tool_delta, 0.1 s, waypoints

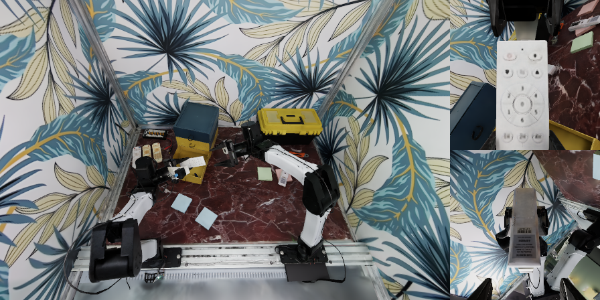R -9 647 444, -95 23 -22, 32 69 -64, 62. L -123 691 437, 79 16 59, 33 70 -63, 40. Camera 901, 4 80 60, 100 -5 0

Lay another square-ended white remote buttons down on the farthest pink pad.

R493492511501497497501 L512491501500505505460
